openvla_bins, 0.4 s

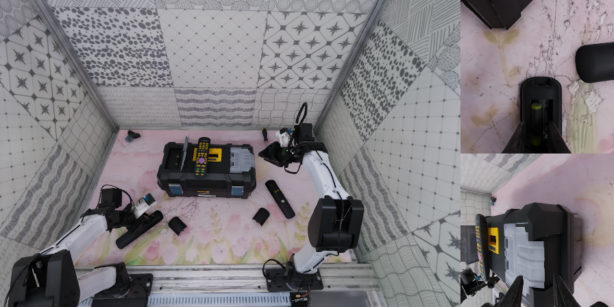R 137 11 851, -66 7 75, 69 45 57, 30. L -344 266 863, 34 27 90, 67 60 -44, 20. Camera 896, 2 -60 -80

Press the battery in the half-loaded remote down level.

128 128 128 128 128 128 82 130 120 118 128 129 130 58
